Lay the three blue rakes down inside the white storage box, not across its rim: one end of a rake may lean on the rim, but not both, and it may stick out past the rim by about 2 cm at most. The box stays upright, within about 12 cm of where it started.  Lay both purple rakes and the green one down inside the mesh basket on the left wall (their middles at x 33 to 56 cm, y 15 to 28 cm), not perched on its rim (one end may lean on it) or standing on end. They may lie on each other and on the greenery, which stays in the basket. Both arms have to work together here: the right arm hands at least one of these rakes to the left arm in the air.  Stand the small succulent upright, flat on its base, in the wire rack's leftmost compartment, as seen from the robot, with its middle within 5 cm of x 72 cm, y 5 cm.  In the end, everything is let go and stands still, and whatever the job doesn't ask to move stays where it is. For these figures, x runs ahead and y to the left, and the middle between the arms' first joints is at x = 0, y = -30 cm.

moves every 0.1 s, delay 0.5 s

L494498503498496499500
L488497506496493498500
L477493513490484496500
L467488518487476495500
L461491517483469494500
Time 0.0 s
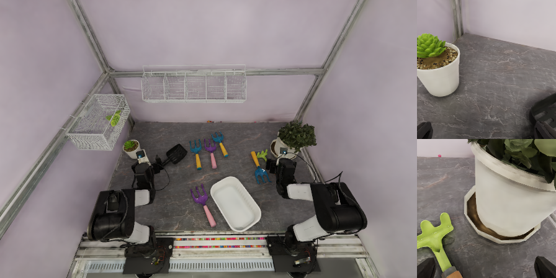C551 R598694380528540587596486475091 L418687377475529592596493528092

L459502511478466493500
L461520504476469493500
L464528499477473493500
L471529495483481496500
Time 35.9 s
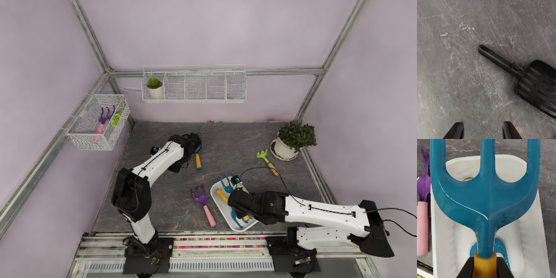C551 R531683320479585548590498543020 L448677362448581527526485595037

R506550491496500497490
R504551492494500496490
R501547494492500496490
R497538497492500498490
R498533498492500498490
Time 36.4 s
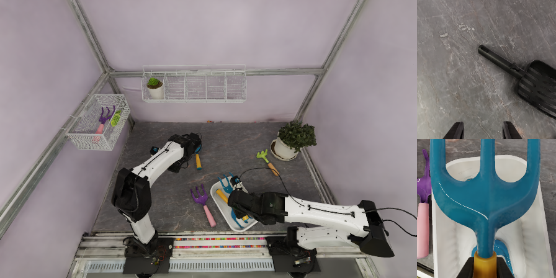C551 R530686320478585548590499543020 L448677362448581527526485595037

R501525498494500498490
R503518497496499498490
R505513495497499498490
R507512495497499497490
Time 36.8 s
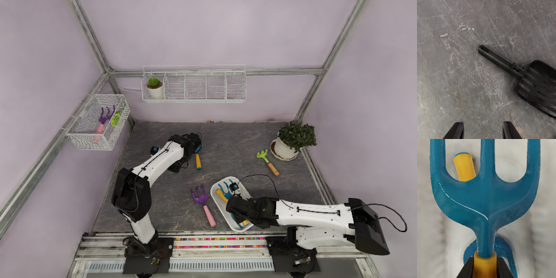C551 R531699318481588543590498543020 L448677362448581527526485595037

R508512496497499496490
R508512496498499496490
R508511496498499496490
R506508497499500497490
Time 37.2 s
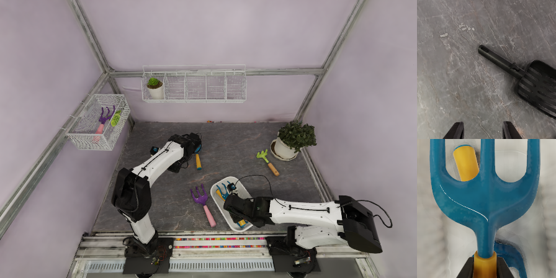C551 R529702319480589541591501543020 L448677362448581527526485595037

R502504498
hold
hold
hold
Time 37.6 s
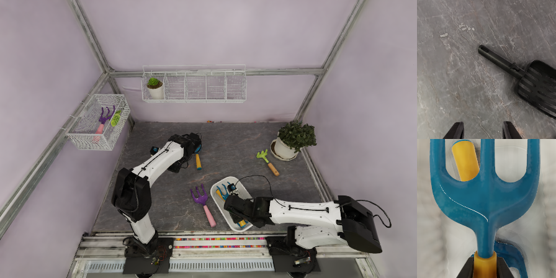C551 R530704318482590539590500543020 L448677362448581527526485595037

hold
R501500501500500500518
R501500501500500500518
R501500500500500500516
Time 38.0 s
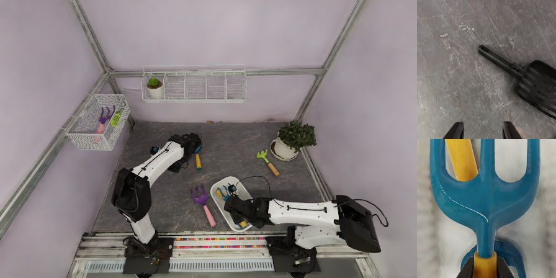C551 R531705318483591539590499543020 L448677362448581527526485595037

hold
hold
hold
R501489498 L508502493500503500500
R502479496 L515503486500505500500
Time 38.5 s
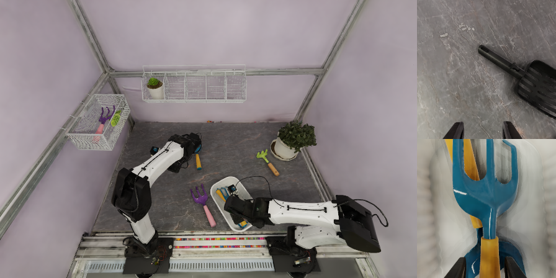C551 R531705318483591539590499543036 L448677362448581527526485595037

R503459495 L530506470500513500500
R500441495 L541505459502519498500
R510438503501501501505 L549505450503526497500
R524446511501502499505 L553506449503529497500
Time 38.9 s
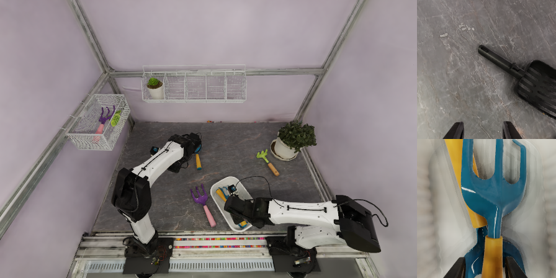C551 R531705318483591539590498543037 L448678361448581527526485595037

R549466525500501496508 L555508449503531497500
R562478536500500495506 L556510449502532497500
R566489540500497496509 L554512450502531497500
R563499538500493497506 L554513450502529497500
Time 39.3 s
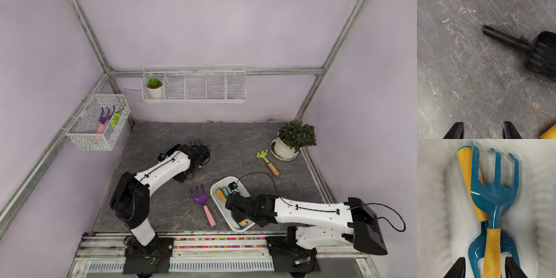C551 R530691317479589539590502544039 L460682348454581535547489588037

R558510536499489497509 L547517459502523497500
R552513538500487499506 L541522467502517497500
R547512542502485502500 L526525483501508499500
R544511547504485503500 L515525494
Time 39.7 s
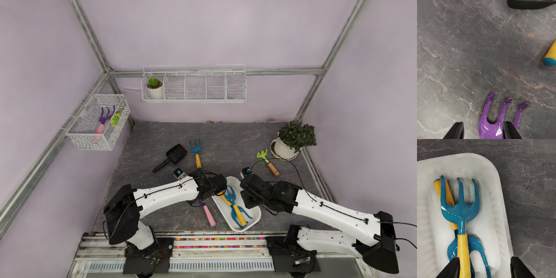C551 R548680331484588544595501532049 L479686329471582550577488563037

R542512550505485503500 L507515501
R541511552507485503500 L504507502
R533510552509486504500 L503502502
R528508552511488503500 L502501501
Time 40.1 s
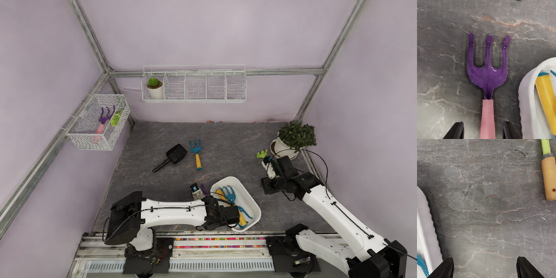C551 R573685343490590541596498527058 L493692316486582556590487542037

R513506541511489503500
R503505532509491502500
R497498522508493502500
R496494516507495502500
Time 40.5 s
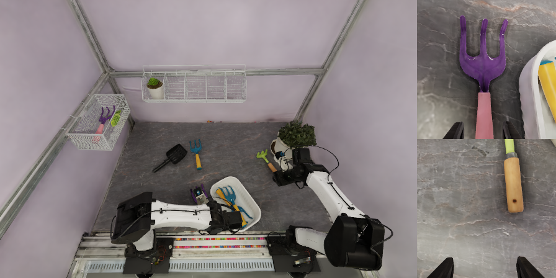C551 R591695355487592537595502530058 L494695316487582556590486542037

R496492512506496502500
R495493509504497503500
R495493507503497503500
R495494506503498503500
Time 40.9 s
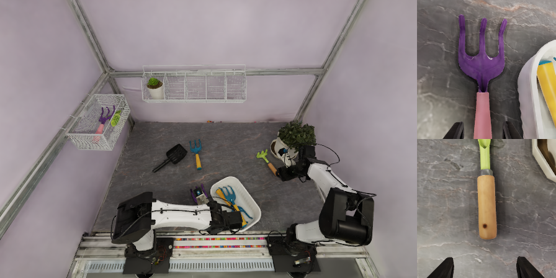C551 R596700363484590540593500536058 L495696316487582556589485542037

R496494506503498502500
R498495505
R499496504
R500498503
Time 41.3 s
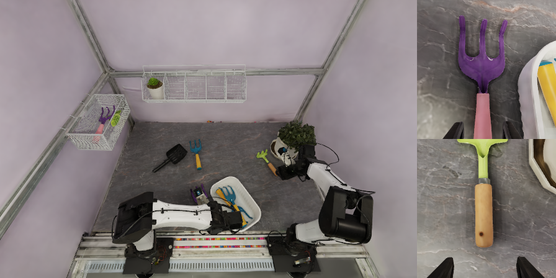C551 R595699365483589542593500537058 L494696316487582556589485542037

hold
hold
hold
hold
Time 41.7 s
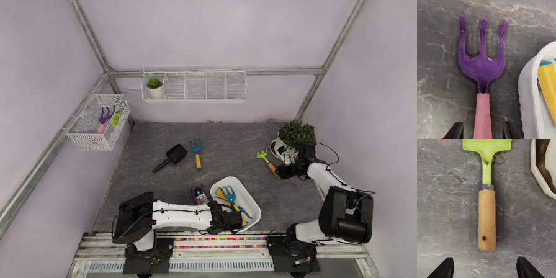C551 R594698366481588544592500539058 L494696316487581556589485542037

hold
L498510504
L496521508
L494533512
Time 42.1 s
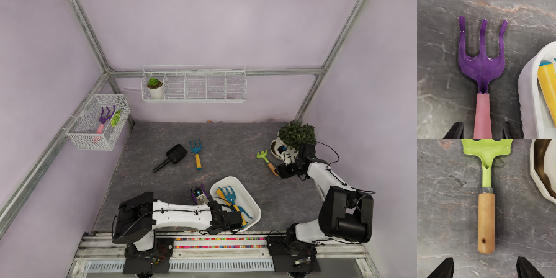C551 R594698366481588544592500539058 L494696316487581556589485542037

L494539514500500501500
L498534512
L502527510
L504516506501502497500
L504508504
L502504502
